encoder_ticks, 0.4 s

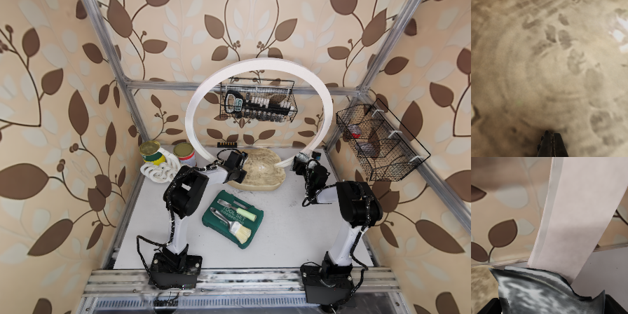R joints 6 111 45 59 2 9, 507 -251 150, 99 9 -11, 7 -98 -16, 78. L joints -28 111 69 -8 1 1, 438 74 75, 57 -31 -76, -48 -88 0, 0. Camera -176 90 909, 66 1 -75, 7 -100 4
2121,3307,2563,2723,2065,2148,78,1729,3310,2838,1956,2057,2057,0

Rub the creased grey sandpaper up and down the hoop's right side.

2021,3104,2737,2303,1949,1943,73,1732,3316,2839,1945,2063,2059,0
